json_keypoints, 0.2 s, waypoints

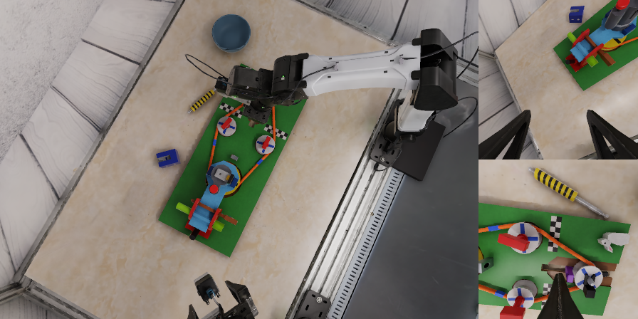R 400 -161 84, 26 3 -96, 13 -99 1, 0. L 273 282 214, 54 -10 -83, -53 -81 -25, 79. Camera 318 72 845, 6 -12 -99, -89 -46 0
{"right": {"points": [368.6, -164.8, 199.4, 398.9, -151.5, 83.6, 401.6, -171.3, 83.8]}, "left": {"points": [207.9, 294.5, 313.8, 246.7, 242.1, 201.4, 299.6, 322.6, 226.2]}}

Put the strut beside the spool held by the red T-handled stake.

{"right": {"points": [390.4, -182.4, 201.3, 409.8, -161.2, 84.4, 417.0, -179.9, 83.9]}, "left": {"points": [208.3, 297.8, 313.3, 253.9, 248.1, 202.2, 293.7, 337.1, 223.5]}}
